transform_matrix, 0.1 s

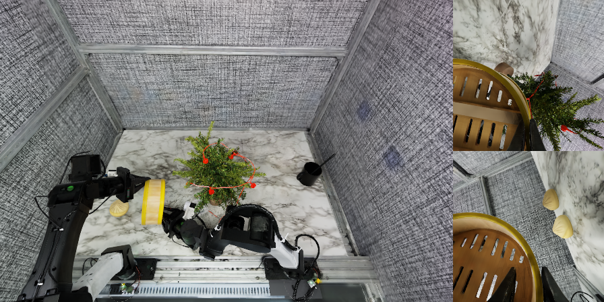R 176 192 114, 59 80 -2, -30 20 -93, 27. L 233 223 252, 53 -63 -56, 64 -14 76, 6. Camera -138 -51 860, 64 -1 -77, -1 -100 1
right matrix: 0.745 -0.302 0.594 0.176 -0.561 0.198 0.804 0.192 -0.361 -0.932 -0.022 0.114; gripper: 0.027
left matrix: 0.557 0.638 0.531 0.233 0.761 -0.137 -0.634 0.223 -0.332 0.758 -0.562 0.252; gripper: 0.006

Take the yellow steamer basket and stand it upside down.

right matrix: 0.746 -0.301 0.594 0.170 -0.564 0.189 0.804 0.184 -0.354 -0.935 -0.029 0.112; gripper: 0.028
left matrix: 0.566 0.632 0.529 0.232 0.746 -0.121 -0.654 0.221 -0.350 0.765 -0.540 0.256; gripper: 0.000
